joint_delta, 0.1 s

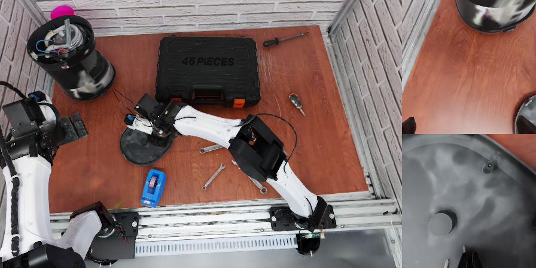R joints 56 137 109 -40 -7 -17, 289 162 22, 9 38 -92, 96 -27 -1, 4. L joints 21 61 48 -42 1 0, 268 404 165, 53 18 -83, 34 -94 1, 94. Camera -21 19 856, 35 -2 -94, -4 -100 1

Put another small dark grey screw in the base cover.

R497501502519493500496
